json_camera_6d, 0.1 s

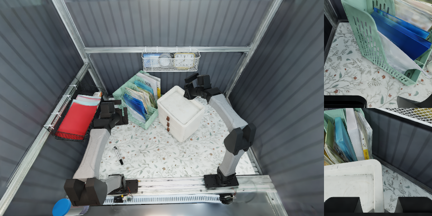R 164 -84 871, -51 -18 84, 78 -50 37, 13. L -259 82 799, -2 -15 99, 100 -6 1, 74. Camera 899, -1 -62 -79
{"right": {"position": [0.164, -0.084, 0.871], "rotation": [-0.356, -0.847, -0.394, 0.782, -0.501, 0.371], "gripper": 0.013}, "left": {"position": [-0.259, 0.082, 0.799], "rotation": [-0.057, -0.986, -0.154, 0.998, -0.058, 0.006], "gripper": 0.074}}

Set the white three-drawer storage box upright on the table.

{"right": {"position": [0.159, -0.089, 0.858], "rotation": [-0.332, -0.843, -0.424, 0.771, -0.501, 0.392], "gripper": 0.000}, "left": {"position": [-0.259, 0.082, 0.799], "rotation": [-0.057, -0.986, -0.154, 0.998, -0.058, 0.006], "gripper": 0.074}}
